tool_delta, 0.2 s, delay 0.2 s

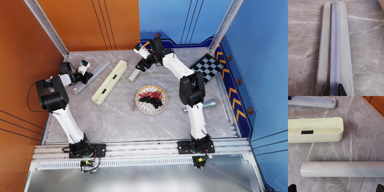R -30 751 644, -64 68 35, 49 1 87, 94. L -390 867 632, 46 62 63, 81 -1 -58, 11. Camera 900, -1 88 47, 100 1 0

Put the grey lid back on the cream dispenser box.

R500500500500500500501 L554503452500501499489
